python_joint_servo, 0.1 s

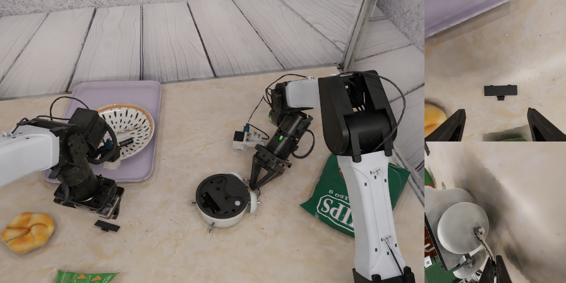R joints 4 138 98 -81 -40 -41, 327 -174 21, -44 61 -66, 34 -56 -75, 5. L joints -23 99 66 -53 1 4, 291 177 66, 6 -4 -100, -46 -89 1, 70. Camera -123 0 718, 65 -10 -75, -16 -99 0
right.servo_j([0.072, 2.407, 1.703, -1.418, -0.689, -0.710])
right.gripper.move(0.005)
left.servo_j([-0.408, 1.735, 1.154, -0.920, 0.023, 0.067])
left.gripper.move(0.070)

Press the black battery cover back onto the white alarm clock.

right.gripper.move(0.000)
left.servo_j([-0.423, 1.748, 1.110, -0.873, 0.011, 0.039])
left.gripper.move(0.071)
